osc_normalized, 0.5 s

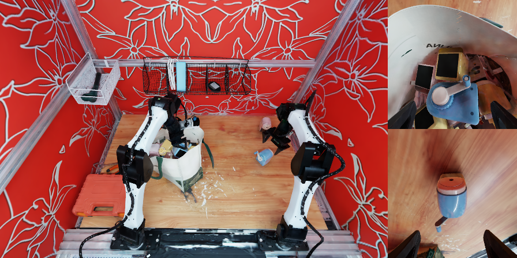R 390 -323 138, -7 15 -99, -86 -50 -1, 78. L 383 119 200, -1 -36 -93, -97 -22 9, 91. Camera -135 67 880, 65 0 -76, 0 -100 0

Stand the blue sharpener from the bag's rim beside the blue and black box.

[0.000, 0.000, 0.000, 0.000, 0.000, 0.000, -0.72, -0.037, 0.021, -0.197, 0.054, 0.159, -0.002, -1.00]
